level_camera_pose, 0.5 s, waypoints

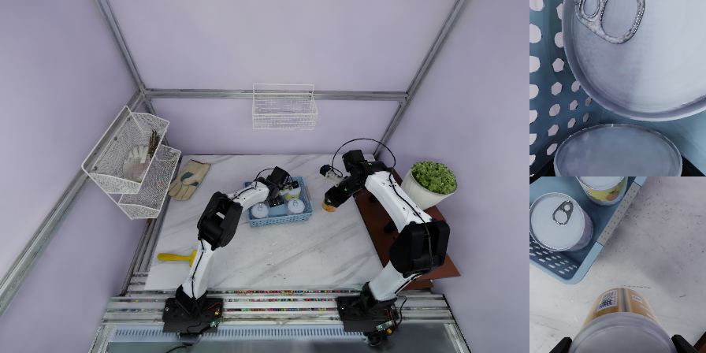R 280 719 486, -23 94 24, 74 1 67, 66. L 57 845 594, 15 84 52, 28 47 -84, 74. Camera 892, 1 77 63, 100 -1 0
R570680372477594524574501567066 L514711398515584552528547416074

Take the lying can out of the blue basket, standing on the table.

R570680372477594524574501567053 L515687388513589544522540411060
